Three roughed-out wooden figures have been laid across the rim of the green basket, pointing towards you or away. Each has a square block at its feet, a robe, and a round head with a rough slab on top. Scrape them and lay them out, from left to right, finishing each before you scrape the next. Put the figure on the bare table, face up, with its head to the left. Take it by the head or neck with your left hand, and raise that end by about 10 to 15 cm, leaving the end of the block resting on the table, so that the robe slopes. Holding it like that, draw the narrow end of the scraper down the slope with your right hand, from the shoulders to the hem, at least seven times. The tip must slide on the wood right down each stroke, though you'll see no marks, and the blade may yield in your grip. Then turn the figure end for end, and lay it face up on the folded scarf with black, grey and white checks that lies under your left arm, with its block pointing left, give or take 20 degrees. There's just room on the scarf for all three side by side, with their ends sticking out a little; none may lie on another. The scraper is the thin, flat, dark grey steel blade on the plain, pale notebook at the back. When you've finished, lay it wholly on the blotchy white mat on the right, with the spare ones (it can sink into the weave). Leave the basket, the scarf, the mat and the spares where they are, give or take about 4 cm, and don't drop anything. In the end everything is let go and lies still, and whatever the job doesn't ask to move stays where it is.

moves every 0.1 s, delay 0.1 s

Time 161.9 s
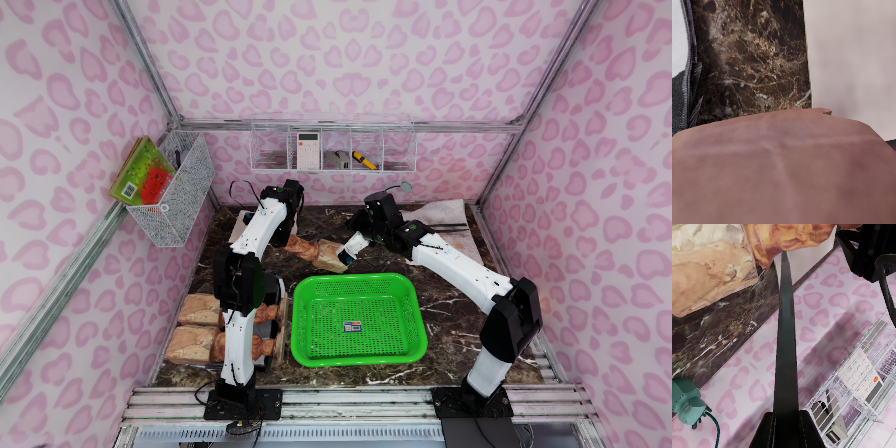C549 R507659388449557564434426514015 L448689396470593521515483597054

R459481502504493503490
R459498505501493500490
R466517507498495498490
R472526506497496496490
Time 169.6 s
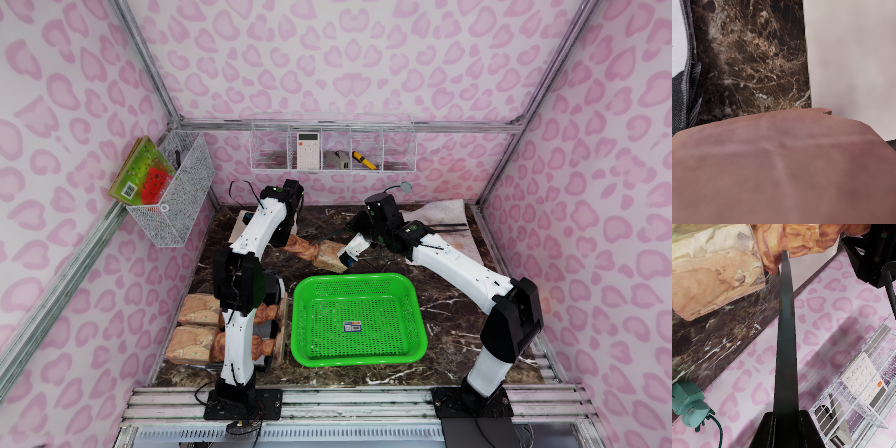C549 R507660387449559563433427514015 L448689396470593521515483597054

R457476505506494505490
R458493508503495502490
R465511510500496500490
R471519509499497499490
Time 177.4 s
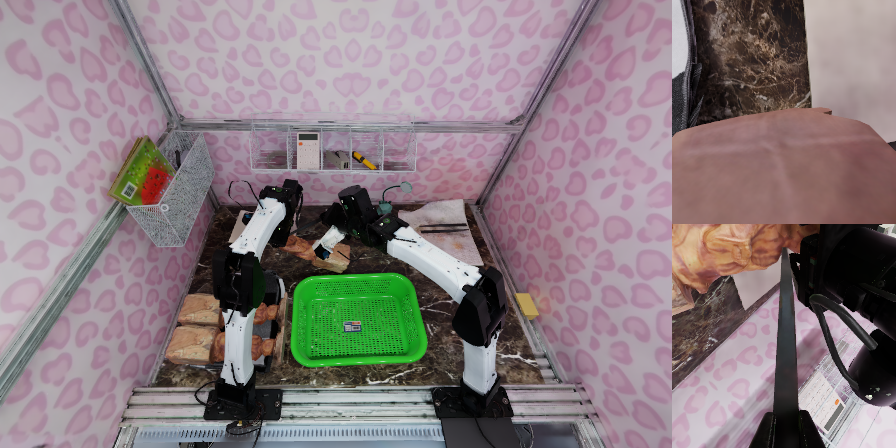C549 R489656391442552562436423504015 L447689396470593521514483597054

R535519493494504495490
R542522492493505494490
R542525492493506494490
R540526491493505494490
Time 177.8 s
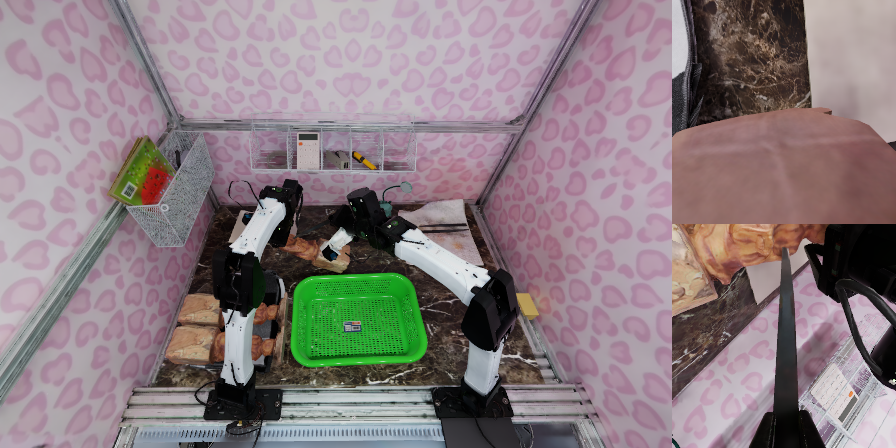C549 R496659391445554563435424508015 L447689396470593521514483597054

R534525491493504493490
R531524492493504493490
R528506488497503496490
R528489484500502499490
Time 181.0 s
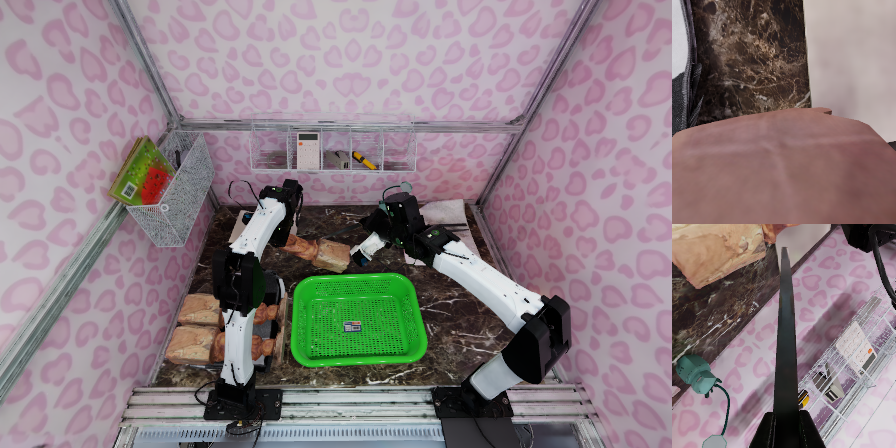C549 R519653384451554569436424514015 L447689396470593521515483597054

R516493493501503501490
R517494493501503501490
R515495495
R512497495
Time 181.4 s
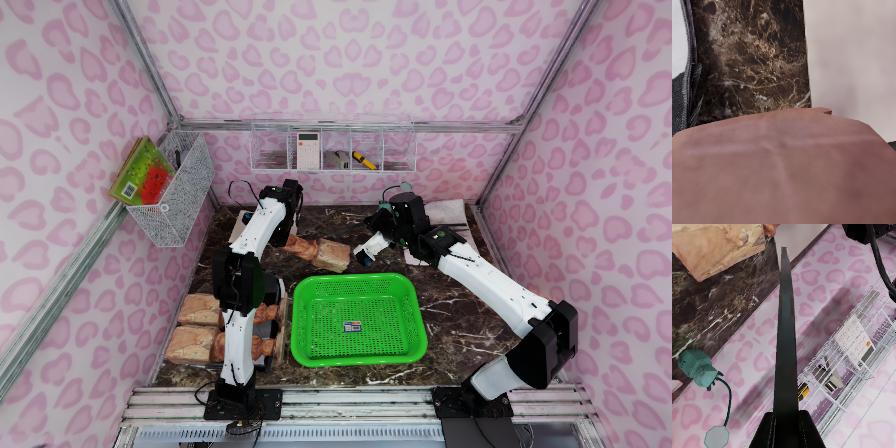C549 R521652383452553570437424514015 L447689396470593521515483597054

R509498496
R509499496
R509499496
R509499496
R507497497
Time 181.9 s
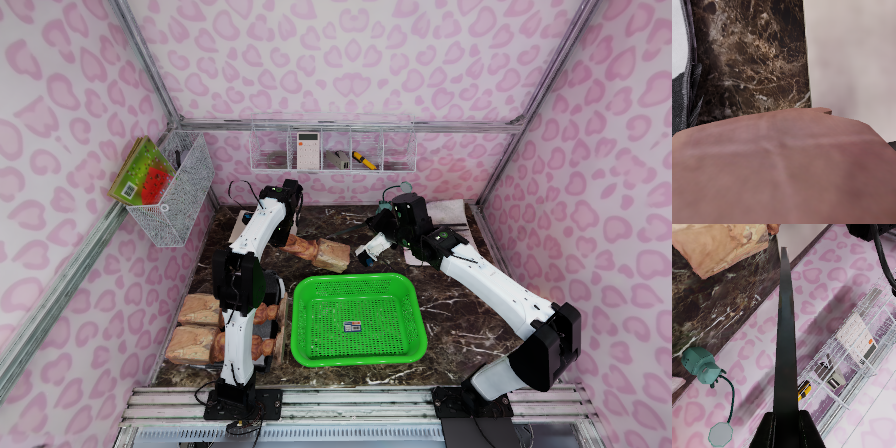C549 R522652383453553570437424515015 L447689396470593521515483597054

R504496499
R502499500
hold
hold
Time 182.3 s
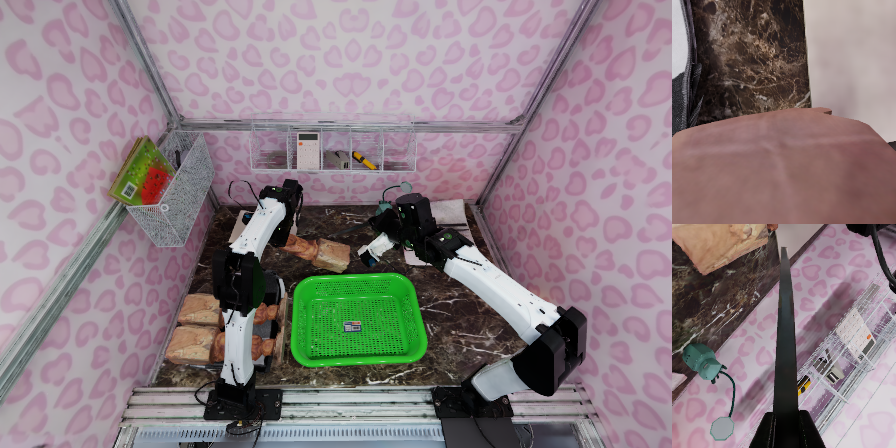C549 R523651382453552571437424514015 L447689396470593521515483597054

hold
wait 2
R514497501500504500490 L493487501501502501490
R529495501500508500490 L486474502501504501490
R538493500500510500490 L481465503501505501490
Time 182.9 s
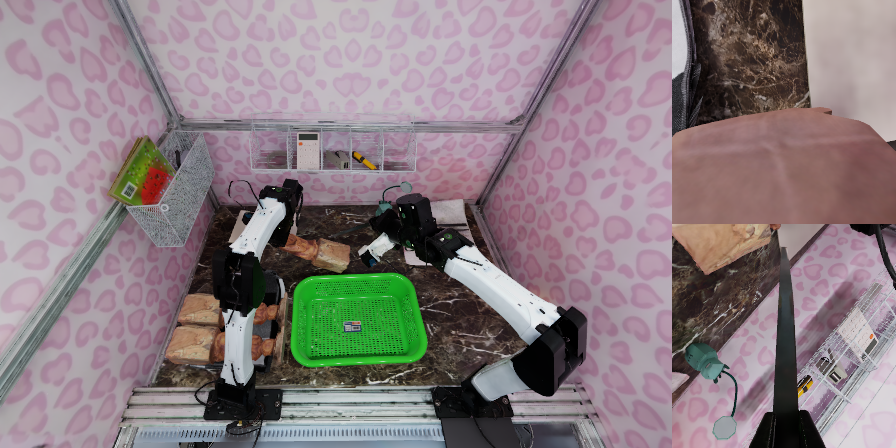C549 R525651382454553572437424516015 L447687397470593522516482597054

R537496500498511501490 L474462508502509503490
R532501500495512501490 L470467513502512502490
R530509501492513501490 L470472518502515502490
R520511500492509500490 L481484514500512501490
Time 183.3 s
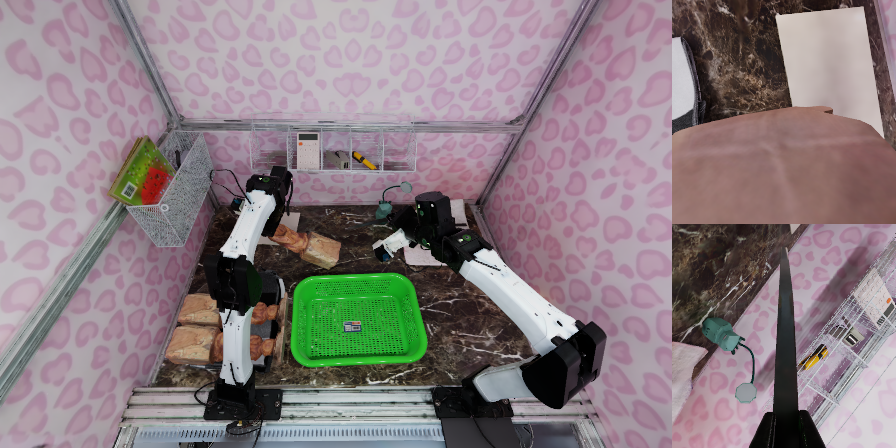C549 R537649383462552577441423524015 L439674399467590528526480595053

R519513501490511501490 L485486518500515501490
R518514503489512503490 L487489523500518502490
R516512504489512503490 L491494523500518501490
R518514507488514504490 L490491522502520501490
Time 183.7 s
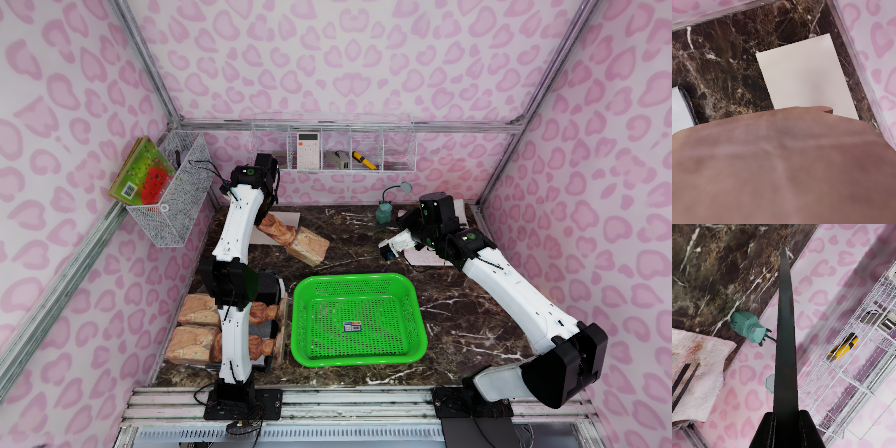C549 R545653384472559575447425539015 L432664404466587536542480588053

R519518509485516505490 L491487522502522502490
R523523509482518506490 L495485524503527502490
R526525509481519507490 L499484525505529501490
R526526508481519508490 L504494522503530500490
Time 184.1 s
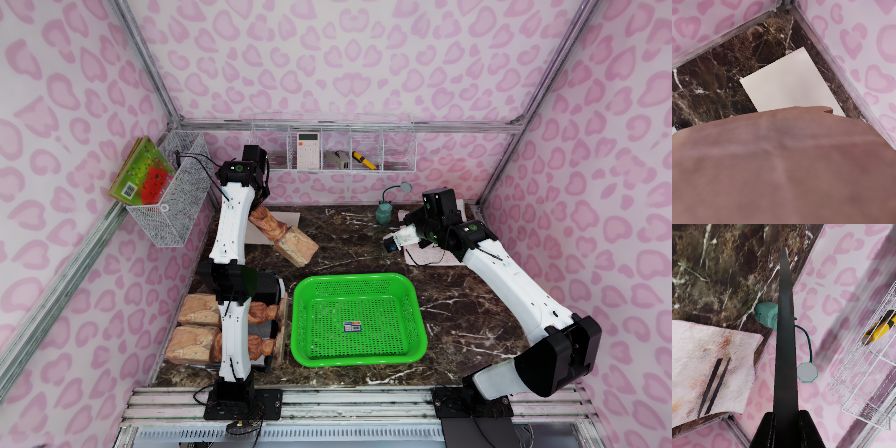C549 R551656386480566572457428555015 L428659407468584543558481579053

R525527506481518509490 L509497522502531500490
R524527506481518511490 L515489523506532500490
R523528506480517512490 L519480526510532500490
R522528506481516514490 L520479527512532500490
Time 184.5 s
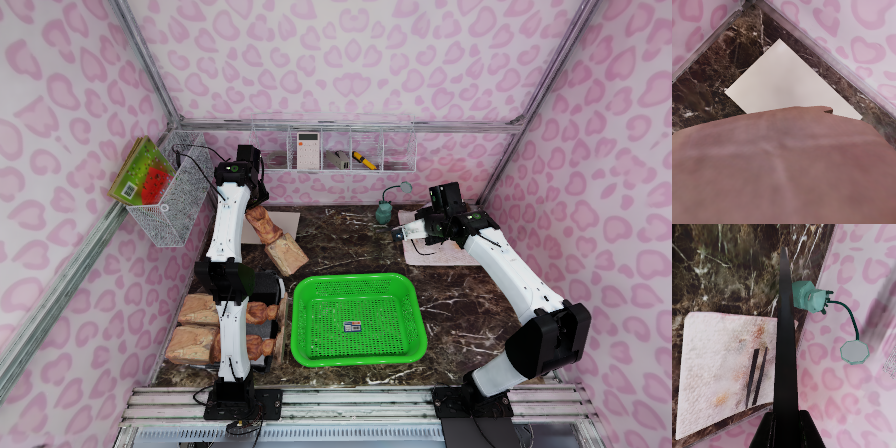C549 R562663389489576564477435573015 L429661411477586546578488561053

R520528505481515515490 L519478524513531500490
R519528504481515516490 L518477520514531500490
R518527505482514517490 L516474516514531500490
R518528505483514519490 L515470514516531500490
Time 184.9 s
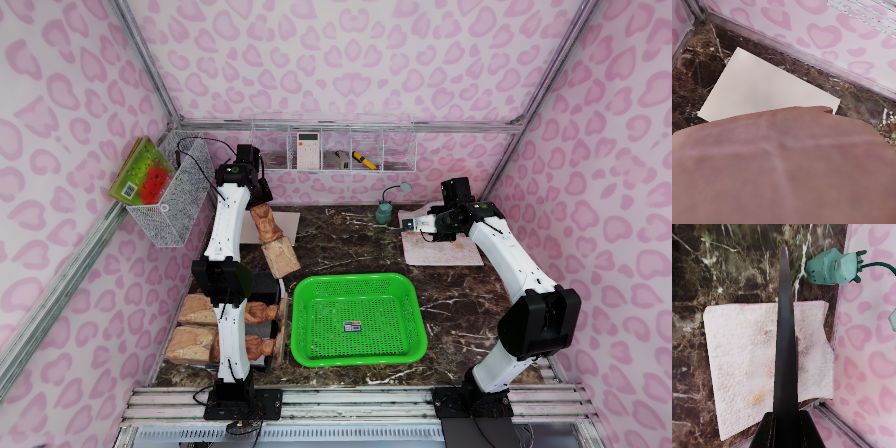C549 R572670392490584554499446584015 L434662415490585552592489537053

R519529504483514520490 L516469514517532499490
R518529505484513521490 L517471510515532499490
R517527506485512522490 L519473508514533499490
R517527506487512524490 L522475504511533501490
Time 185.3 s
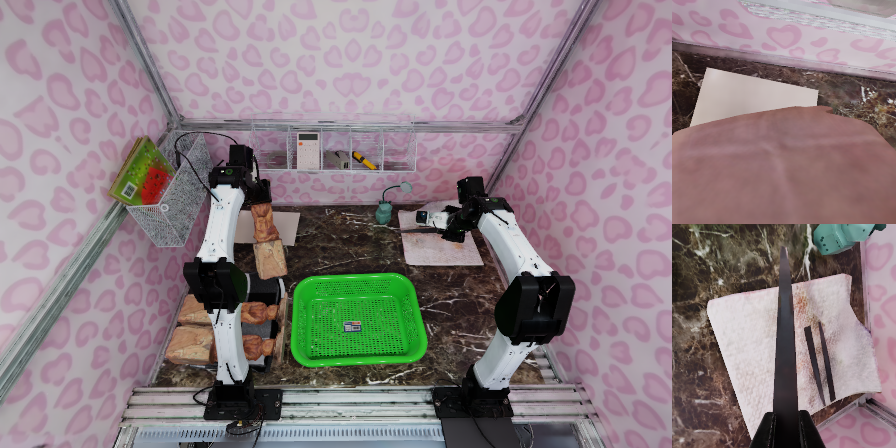C549 R584679396484588544526461588015 L438659416505581558599489506053

R517527506488511525490 L524476499509532502490
R517527507489511526490 L526477493506531505490
R516527509491510527490 L527482490503529507490
R516527510493510528490 L528498489498527511490
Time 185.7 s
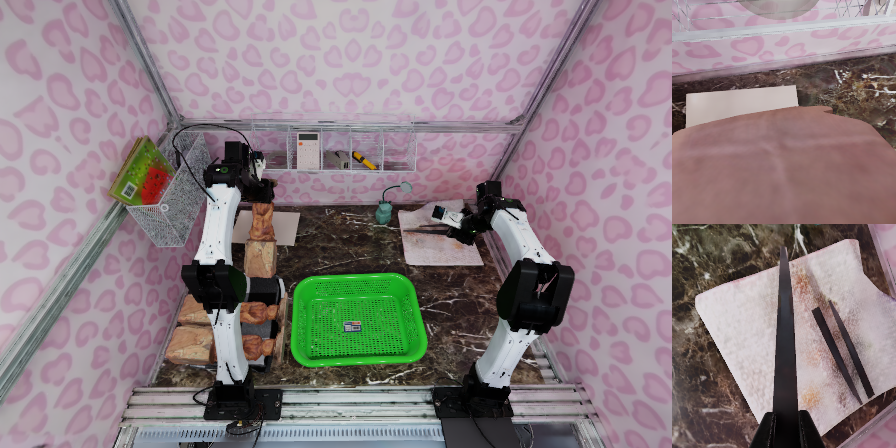C549 R593686398474588540544474586015 L441654413514580558598495482053

R517526512495510528490 L529517490493525514490
R517526514497509528490 L527534491490523517490
R516528515499508527490 L521540493489520519490
R506519512501504521490 L509531498492514515490
